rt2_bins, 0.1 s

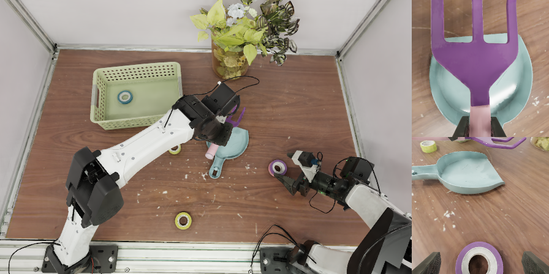R 271 -288 55, 53 72 -44, 80 -60 0, 74. L 356 -84 84, 18 -28 -94, -40 -89 19, 19. Camera 67 -39 777, 38 0 -93, 2 -100 1

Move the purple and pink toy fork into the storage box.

0 128 128 131 126 130 126 60 132 137 133 127 127 121 255
